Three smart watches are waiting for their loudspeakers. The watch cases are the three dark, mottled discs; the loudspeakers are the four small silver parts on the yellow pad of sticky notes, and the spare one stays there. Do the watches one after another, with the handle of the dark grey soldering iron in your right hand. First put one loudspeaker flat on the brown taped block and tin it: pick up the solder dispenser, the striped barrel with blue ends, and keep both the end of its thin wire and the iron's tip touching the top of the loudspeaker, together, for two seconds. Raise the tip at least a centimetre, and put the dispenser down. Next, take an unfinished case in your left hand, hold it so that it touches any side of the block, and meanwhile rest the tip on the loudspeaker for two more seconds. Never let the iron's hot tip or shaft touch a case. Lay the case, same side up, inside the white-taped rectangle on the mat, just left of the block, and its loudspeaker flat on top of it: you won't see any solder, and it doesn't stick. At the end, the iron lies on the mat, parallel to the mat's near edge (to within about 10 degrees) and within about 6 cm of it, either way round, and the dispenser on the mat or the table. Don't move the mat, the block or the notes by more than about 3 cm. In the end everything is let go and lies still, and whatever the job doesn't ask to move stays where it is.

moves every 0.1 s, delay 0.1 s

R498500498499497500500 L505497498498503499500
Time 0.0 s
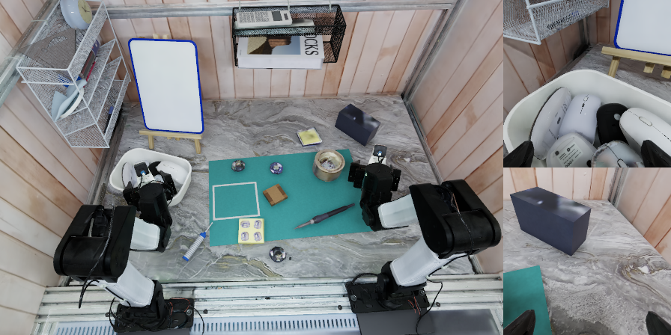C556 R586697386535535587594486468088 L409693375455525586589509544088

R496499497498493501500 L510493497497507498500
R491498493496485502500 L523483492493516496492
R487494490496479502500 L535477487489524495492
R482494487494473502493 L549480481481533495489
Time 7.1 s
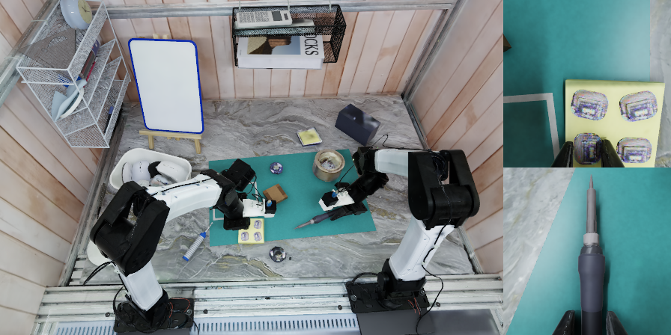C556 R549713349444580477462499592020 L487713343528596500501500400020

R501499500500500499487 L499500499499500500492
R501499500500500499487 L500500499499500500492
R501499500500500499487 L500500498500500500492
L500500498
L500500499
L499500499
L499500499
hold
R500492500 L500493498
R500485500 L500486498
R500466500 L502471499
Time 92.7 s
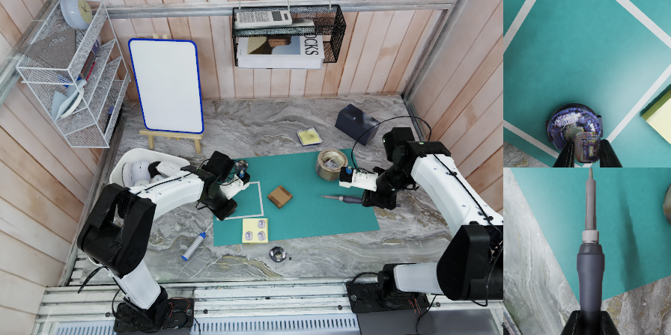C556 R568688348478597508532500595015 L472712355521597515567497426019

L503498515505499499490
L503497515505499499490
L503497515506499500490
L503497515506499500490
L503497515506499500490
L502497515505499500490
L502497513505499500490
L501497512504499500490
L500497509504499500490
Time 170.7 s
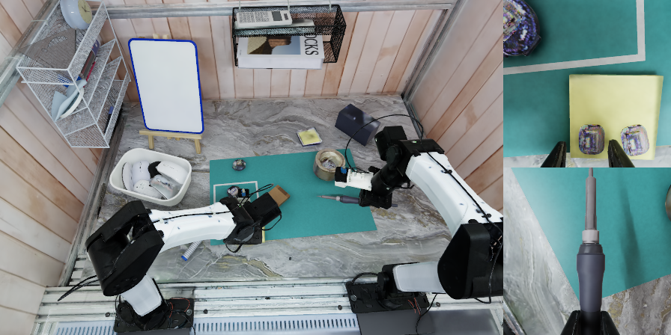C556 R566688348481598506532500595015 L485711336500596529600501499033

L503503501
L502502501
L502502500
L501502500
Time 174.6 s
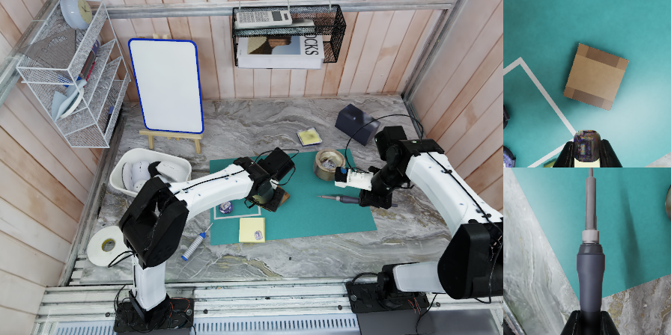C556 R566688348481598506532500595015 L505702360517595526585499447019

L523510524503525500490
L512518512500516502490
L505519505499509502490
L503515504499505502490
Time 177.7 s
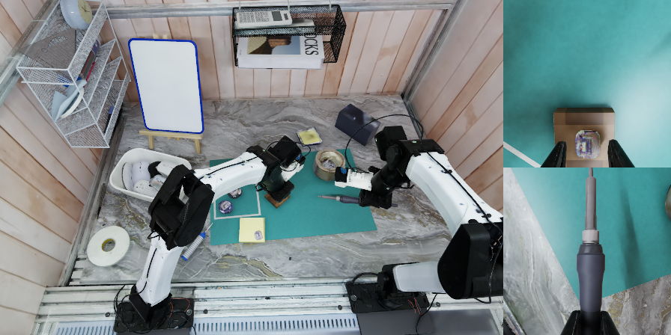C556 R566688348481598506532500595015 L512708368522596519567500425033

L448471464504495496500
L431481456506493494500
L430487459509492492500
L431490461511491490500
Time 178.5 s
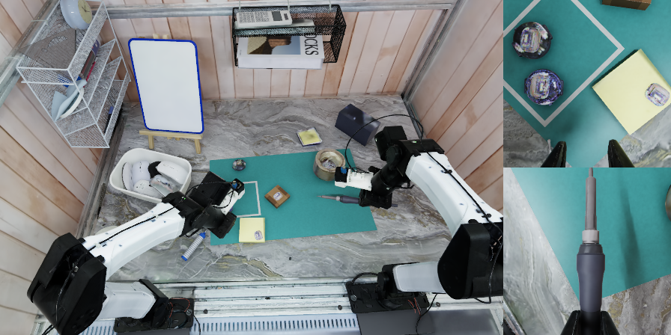C556 R566688348481598506532500595015 L470700340527590534578500437033

L439499460509495494500
L453510462504499497500
L464520464500502499500
L483526472497505500500
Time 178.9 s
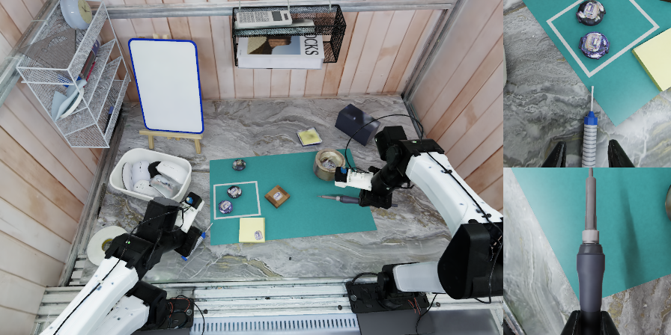C556 R566688348481598506532500595015 L450696332529581551586503448033

L495528479495507500500
L503519486497508500500
L505511491498506499500
L504506494499505499500
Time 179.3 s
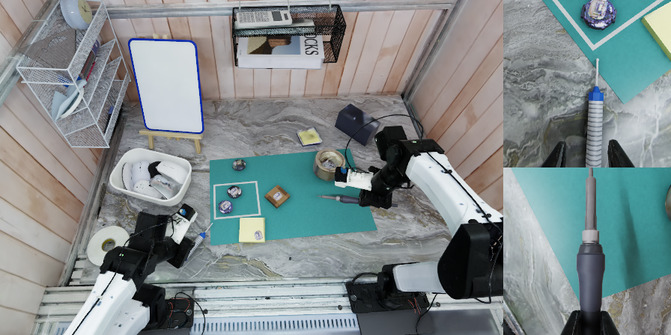C556 R566688348481598506532500595015 L446702328529583548585502447033

L504506495499504499500
L503506495500503499500
L503505495500503499500
L503504496500503499500
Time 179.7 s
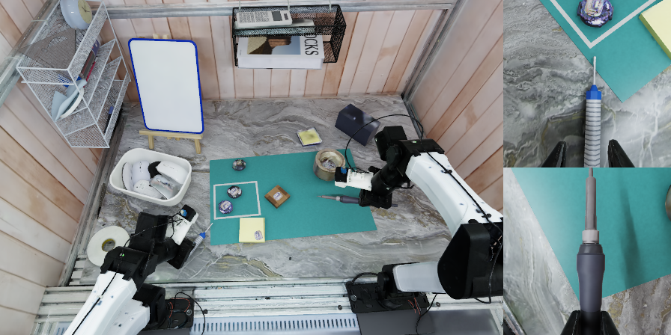C556 R566688348481598506532500595015 L446703327529583547584501445033

L503501498
L502501499
hold
hold
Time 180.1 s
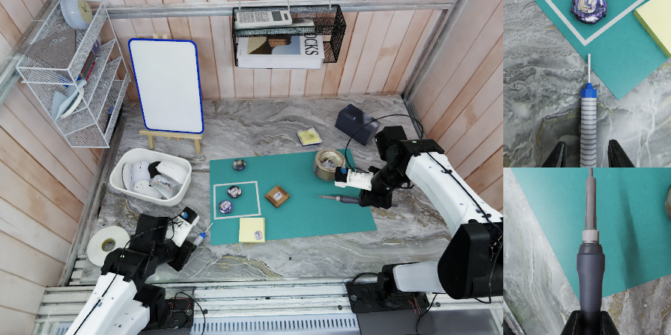C556 R566688348481598506532500595015 L447704326531583546583501444033

hold
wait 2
L500505500
L500511500
L500517499
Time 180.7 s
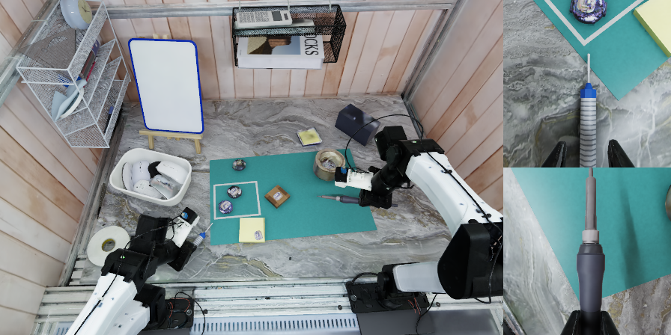C556 R566688348481598506532500595015 L447705326531583546582501443033

L500518500
L500515502
L500512504
L500508505
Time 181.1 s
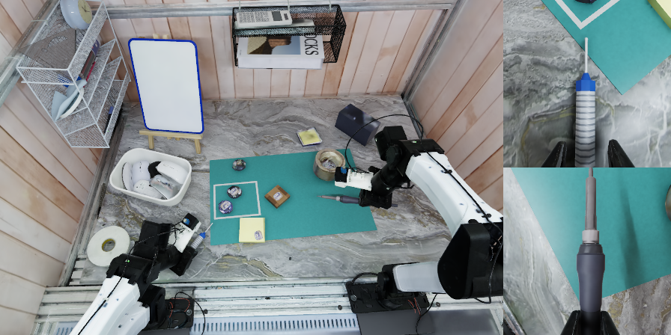C556 R566688348481598506532500595015 L447711325531583546582500443033

L500507504
L501505503
L501504502
L500503502
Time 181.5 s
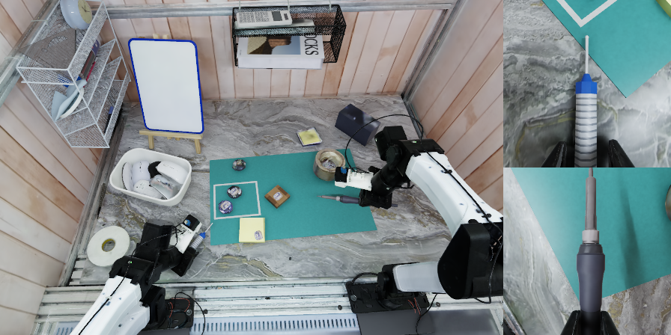C556 R566688348481598506532500595015 L447713325531583547582501443033

L499502501
L499502500
L499502500
hold
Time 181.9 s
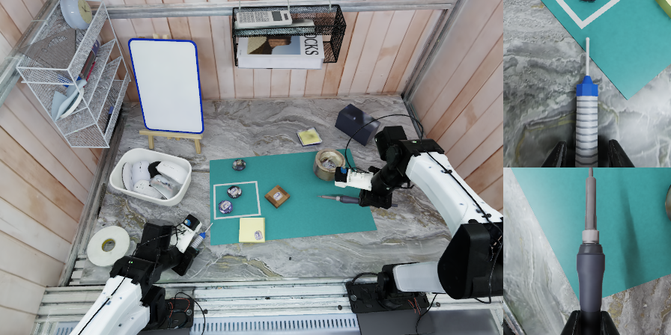C556 R566688348481598506532500595015 L447714326531582547582501443033

L499502500
L499501500499500500466
L499500500499500500466
L500500500499500500485
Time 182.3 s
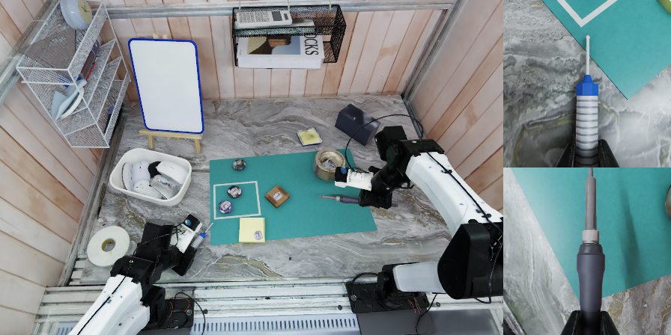C556 R566688348481598506532500595015 L447714326531583547582501443016

L500500499499500500485
L500500499499500500484
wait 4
L500493499
L500487499
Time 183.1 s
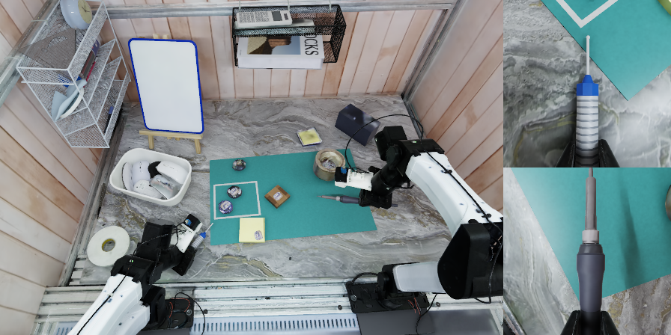C556 R566688348481598506532500595015 L447714326531583546582501443016

L500469500
L501452502
L508444507503501500490
L515449507501502500490
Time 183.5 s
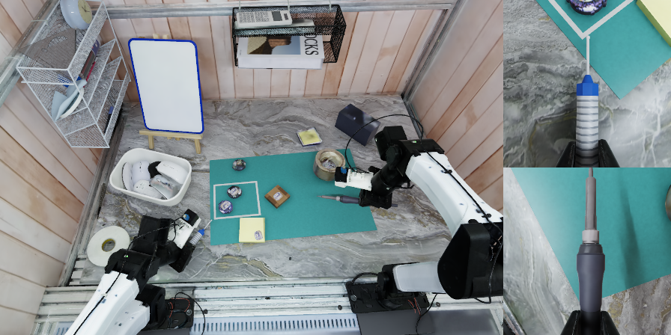C556 R566688348481598506532500595015 L448705327531583546582500443016

R496501502 L530469512496504503490
R492502504 L541484520493504505490
R481504509501501500490 L553493532493504507490
R470505513502501500490 L560491544497503506490
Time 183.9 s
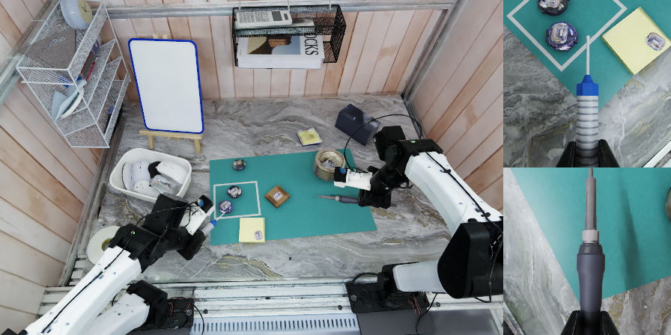C556 R564688348481598506531500595015 L459696329533588534575498434016

R461506518504502501490 L567485552501503504490
R458506523505503501490 L570483553503503503490
R458507526505505501490 L565485547503504502490
R458508528506505501490 L558490540502504503490
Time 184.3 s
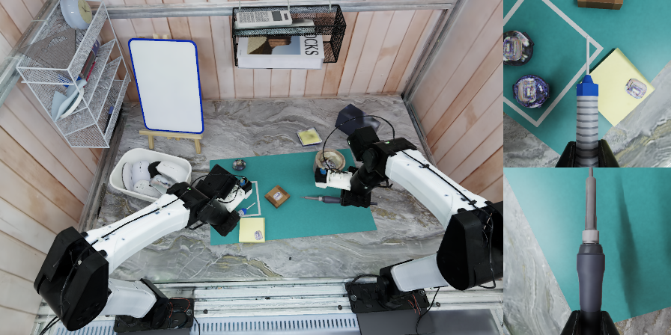C556 R552692351481598505528500596015 L480697342527593523570497428016

R465511524505505501490 L540502528501503504490
R472513521505505501490 L526510518501502504490
R482510517504505501490 L511513507501500504490
R488507514504504501490 L505510505502500502490
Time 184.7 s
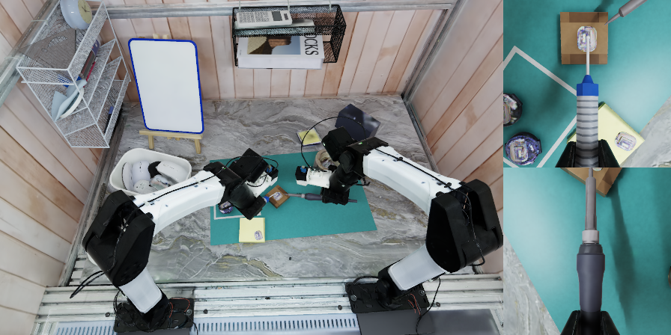C556 R542696355482598507529499596015 L493699350526595519566497425016

R493503510504503501490 L505502506504499500490
R495501507503502501490 L505498506505499499490
R497501505 L503498505504499500490
R498501503 L502499504504499500490
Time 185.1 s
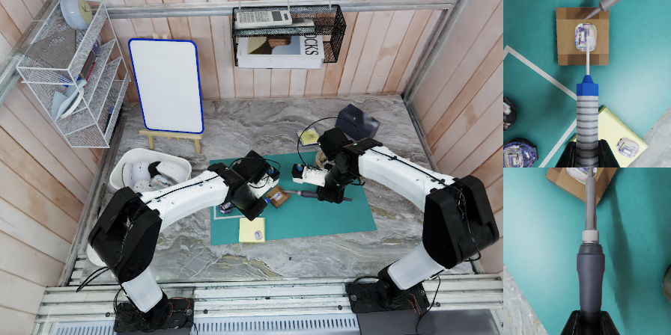C556 R540697358481598510532497595015 L494701351525595519566497425016

R498501502 L502499503503499501490
R498501502 L502499503503499501490
R498501501 L501500502
hold
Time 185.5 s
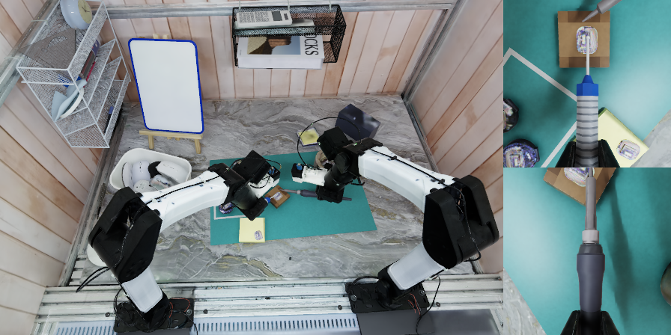C556 R540697358481598511532496595015 L494701351525595521566499425016

hold
hold
hold
hold
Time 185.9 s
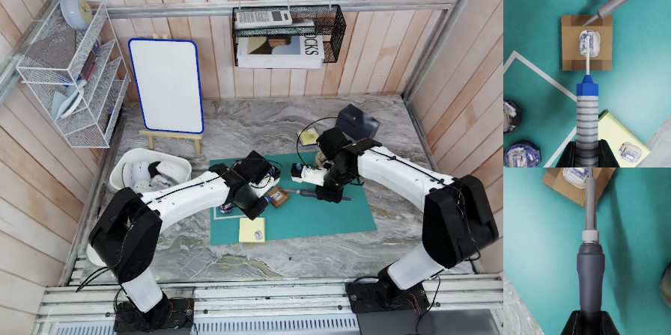C556 R539697358481597511532496594015 L494701352524594522567500426016

hold
R500505498498500499490 L499504498
R499509496497500499490 L498507497499500501490
R499511496496500498490 L498510497498500502490
R500511496496500498490 L498510498498500502490
R501509497497500499490 L499509499498500502490
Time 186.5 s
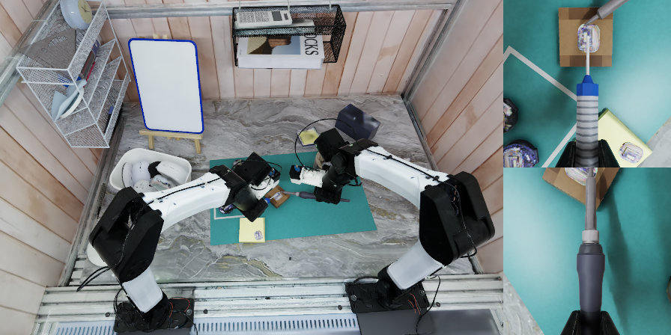C556 R539700358482598508532498595015 L494703351523595521567500426016

R501507498497500499490 L499508499
R501504498 L499506500498500502490
R501502498 L499505499
R501502498 L499504499
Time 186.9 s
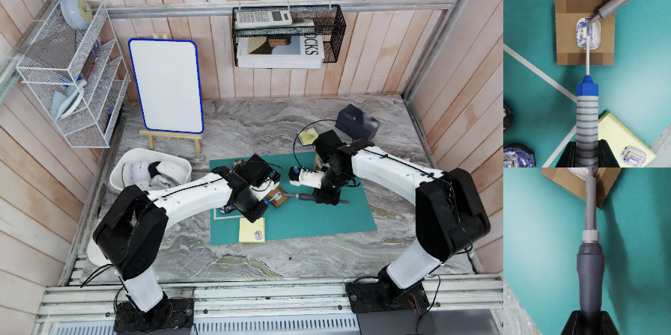C556 R539702357483598507532499595015 L494704351522595520567500426016

R501502498 L498504499
R501501498 L498504499
R501501498 L498504498
R501501498 L498504498
R501501498 L498503498
R501501499 L497504498
L497503497
